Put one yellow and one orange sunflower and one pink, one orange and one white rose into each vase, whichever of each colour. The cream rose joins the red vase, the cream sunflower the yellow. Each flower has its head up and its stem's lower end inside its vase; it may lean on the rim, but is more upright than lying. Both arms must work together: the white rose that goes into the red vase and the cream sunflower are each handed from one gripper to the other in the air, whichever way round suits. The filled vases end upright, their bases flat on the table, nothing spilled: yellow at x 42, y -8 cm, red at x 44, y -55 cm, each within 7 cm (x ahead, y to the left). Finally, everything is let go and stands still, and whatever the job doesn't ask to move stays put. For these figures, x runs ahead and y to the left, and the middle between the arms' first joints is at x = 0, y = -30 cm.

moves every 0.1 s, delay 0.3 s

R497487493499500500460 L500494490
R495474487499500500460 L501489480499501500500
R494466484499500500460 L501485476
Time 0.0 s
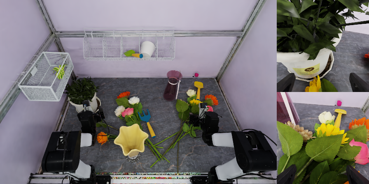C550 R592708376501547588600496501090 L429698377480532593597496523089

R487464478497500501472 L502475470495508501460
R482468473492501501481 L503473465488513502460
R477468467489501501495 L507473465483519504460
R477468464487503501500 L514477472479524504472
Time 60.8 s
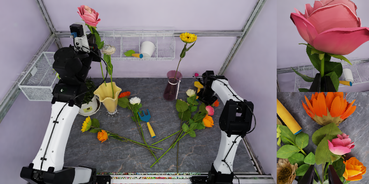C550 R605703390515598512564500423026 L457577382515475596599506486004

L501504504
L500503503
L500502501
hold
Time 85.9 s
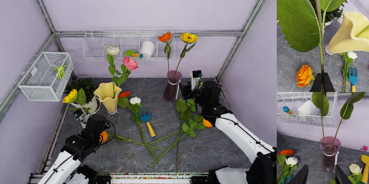C550 R560651387468527591595508531048 L447672343482557581579459546001

R514507495489509503500 L509440510516507502500
R515511495487510503500 L510432510517507502500
R513510496489509502500 L509442509515506502500
R512513497487509502500 L509443508515505502500
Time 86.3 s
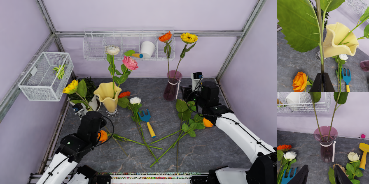C550 R563657386474538589596513523048 L448660345487548587584459535001

R513515496486509502500 L510442508515504503500
R514517496485510502500 L511434509517504503500
R513513496488509501500 L507442507516503502500
R513514495487509501500 L505441506516502502500
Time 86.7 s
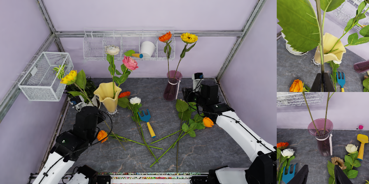C550 R566661385478547586597516515048 L449648347490540591587460527001

R513515495487509501500 L505439506515502503500
R514516495485510501500 L508432507516502503500
R512513495488509501500 L506441505515502502500
R513513495487509501500 L506442505515502502500
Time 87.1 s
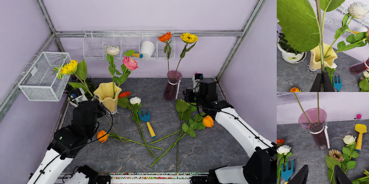C550 R568666385483557580598519507048 L452636349491532594590462521001

R513514494487509501500 L505441505515501503500
R514515495485510501500 L507432507517502503500
R512513494488508501500 L506441504515502502500
R512513493487508500500 L505441504515502502500
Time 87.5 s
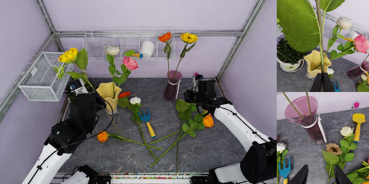C550 R571671384487567573598520499048 L454624351492525596593466516001

R513514492486509500500 L505440505515502503500
R513515493485509500500 L506432506517502504500
R512513492487508500500 L504440503516502502500
R512514490487508500479 L503441503516502502500
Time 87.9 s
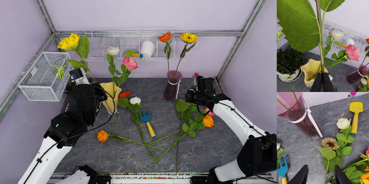C550 R573676384491575566597521490048 L456613355493518598595471513001

R512514491486508500479 L503440505516503503500
R512515492485509500488 L505433509517504504500
R511512492487508500500 L503441506516503503500
R510513490486508500500 L503443508517505504500
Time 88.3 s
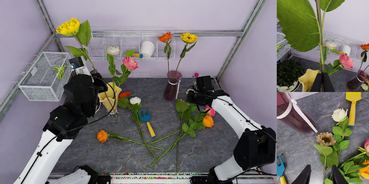C550 R576681384494582556596520482033 L457601358493510599597476509001

R511514489485508500500 L503444512518507506500
R512516490483509500500 L503438517519508507500
R510513489486507500500 L506446510517508505500
R511516487483508501500 L505454513518511506500
